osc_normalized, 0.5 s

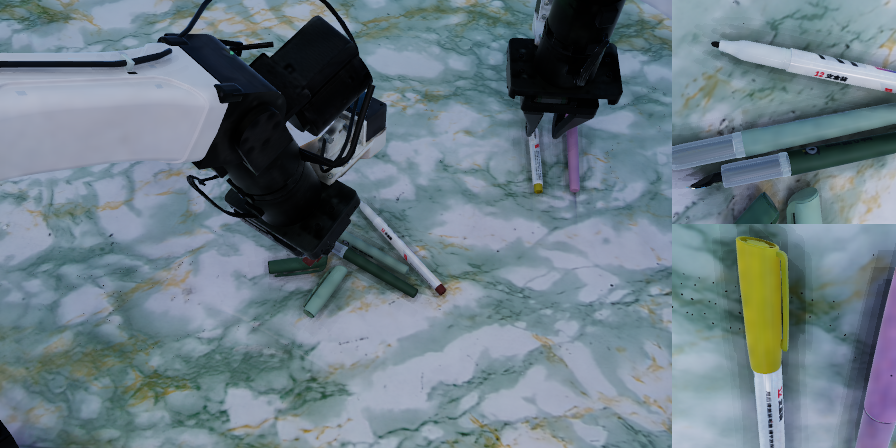R 414 -157 34, -2 -1 -100, 2 -100 0, 23. L 246 56 52, 7 -28 -96, -55 -81 19, 12. Camera -109 9 707, 49 5 -87, 10 -100 0

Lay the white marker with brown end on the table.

[-0.267, 0.260, 0.109, 0.006, -0.004, 0.357, 0.50, 0.137, 0.091, 0.025, -0.217, 0.000, 0.333, 1.00]
